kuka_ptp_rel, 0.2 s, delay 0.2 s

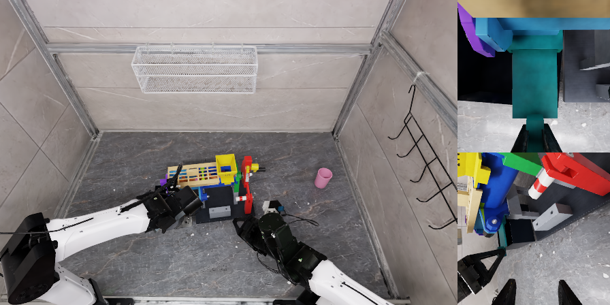R joints 42 47 20 -5 -1 73, 214 -109 138, 62 58 -53, -17 -55 -82, 40. L joints -51 91 61 -45 -24 -56, 259 94 105, 47 7 -88, 15 -99 0, 14. Camera -115 -77 873, 65 1 -76, 1 -100 0

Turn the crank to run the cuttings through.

R: GRIP(39.9)
L: PTP_REL {A1 0.94, A2 0.58, A3 0.52, A4 0.45, A5 0.26, A6 0.98}
L: GRIP(0.0)
